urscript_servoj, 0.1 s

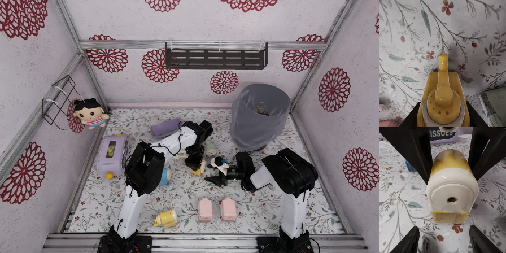R joints 24 117 34 51 -48 -23, 303 -29 25, 21 91 -35, 97 -23 -1, 64. L joints -38 125 104 -68 5 -114, 326 32 63, -3 -8 -100, 97 -25 -1, 47. Camera -131 59 879, 65 0 -76, 0 -100 0
servoj([0.4227, 2.0393, 0.6007, 0.8889, -0.8409, -0.3946]) # right
rq_move(73) # right
servoj([-0.6672, 2.1883, 1.8154, -1.1861, 0.0863, -1.9876]) # left
rq_move(122) # left

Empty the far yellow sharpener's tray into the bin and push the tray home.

servoj([0.4262, 2.0631, 0.6152, 0.9043, -0.8123, -0.3803]) # right
rq_move(74) # right
servoj([-0.6618, 2.1933, 1.8154, -1.1800, 0.0913, -1.9833]) # left
rq_move(152) # left
